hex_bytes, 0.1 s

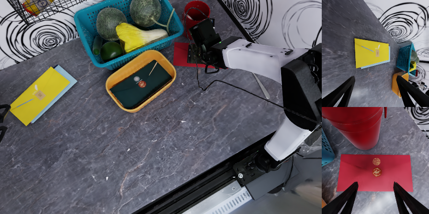R 162 690 426, 5 84 54, 100 -1 -8, 76. L -484 622 153, 9 69 72, 47 -67 58, 92. Camera 743, 0 96 30, 100 0 0

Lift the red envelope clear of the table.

7CF7F68577FC7F97FD2E180B8147EB7FB817802001
